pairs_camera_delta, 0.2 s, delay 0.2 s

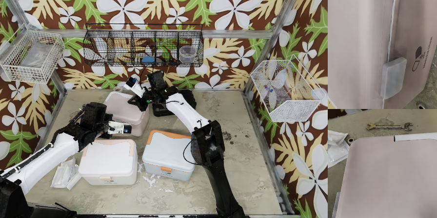R -156 -31 888, -85 17 50, 26 -69 68, 0. L -228 57 847, 15 -12 98, -12 98 14, 0. Camera 876, 0 -63 -78

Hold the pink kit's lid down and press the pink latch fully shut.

R: position x=-7 y=-25 z=-16 rotation rx=+6.4 ry=-3.2 rz=+1.8 | L: position x=-6 y=+22 z=+3 rotation rx=-4.7 ry=-1.7 rz=+1.4
